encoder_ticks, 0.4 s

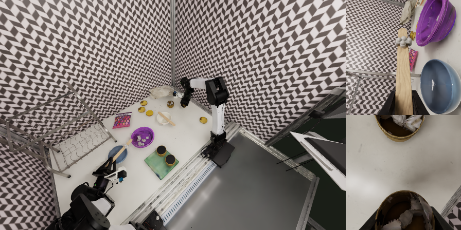R joints -19 113 85 -50 -3 -45, 397 -431 69, 19 -3 -98, 43 -90 11, 63. L joints 11 101 22 70 61 85, 351 227 126, 65 -75 -9, -25 -10 -96, 19. Camera -33 141 765, 45 -45 -77, -71 -71 0
1836,3337,3014,1481,2017,1536,63,2176,3197,2293,2842,2739,3010,19

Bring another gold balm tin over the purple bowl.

1927,3448,3122,1267,2160,1471,22,2176,3197,2293,2842,2739,3010,0
